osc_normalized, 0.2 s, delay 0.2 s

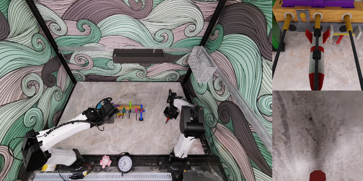R 313 -324 34, 0 0 -100, -56 -83 0, 13. L 249 126 170, 53 0 -85, 1 -100 1, 37. Camera -134 -53 896, 65 -1 -76, 0 -100 1

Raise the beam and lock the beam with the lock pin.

[0.061, 0.010, -0.002, -0.001, -0.007, -0.215, 1.00, 0.000, 0.000, 0.000, 0.000, 0.000, 0.000, 0.22]
